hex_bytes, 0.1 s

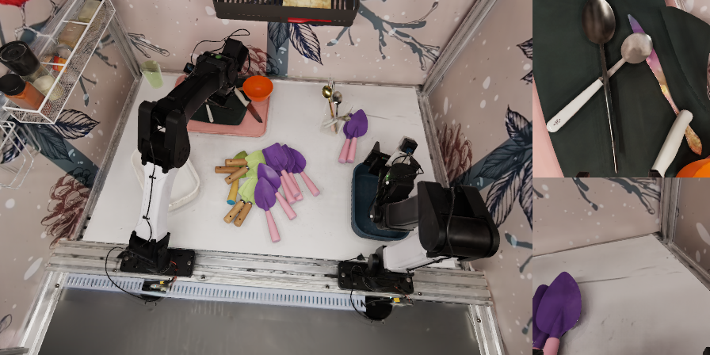R 386 720 460, 32 18 93, 94 7 -33, 88. L -157 712 678, -30 82 49, 42 -34 84, 30. Camera 843, 1 89 45, 100 -1 0

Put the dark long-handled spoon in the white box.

8008008008008008000007EC81E8068107E27DAA94
